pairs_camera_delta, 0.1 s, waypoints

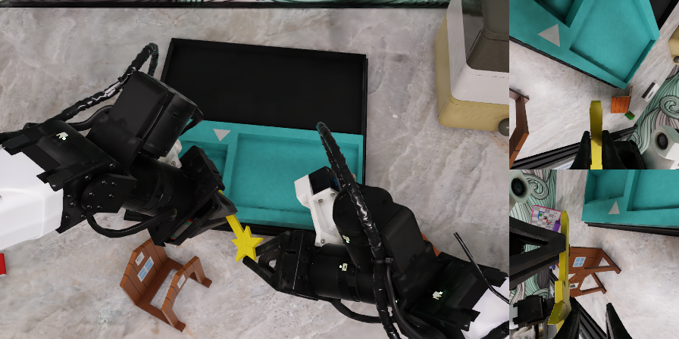R 6 109 644, -78 0 62, 59 31 74, 23. L -37 51 654, 56 26 79, 70 -66 -27, 9. Camera 731, -1 -50 -87

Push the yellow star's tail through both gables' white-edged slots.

R: position x=-5 y=-7 z=-9 rotation rx=+2.1 ry=-2.7 rz=+0.3 grip=-23 | L: position x=+3 y=+8 z=+4 rotation rx=-1.3 ry=+0.4 rz=+1.7 grip=-9
